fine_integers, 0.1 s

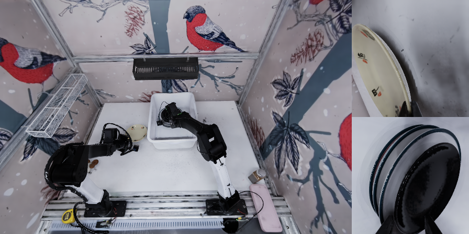R 512 -41 80, 61 13 -79, 77 18 62, 37. L 384 251 30, 62 -29 -73, -67 29 -69, 5. Camera -121 -63 877, 64 1 -77, -1 -100 -2
51168,-4068,7950,16407,20537,7005,3708,38374,25073,3017,-14207,21845,-8798,458

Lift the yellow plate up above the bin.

48381,-4754,11114,16257,20724,7006,3828,38528,25445,7918,-14149,21620,-8875,0
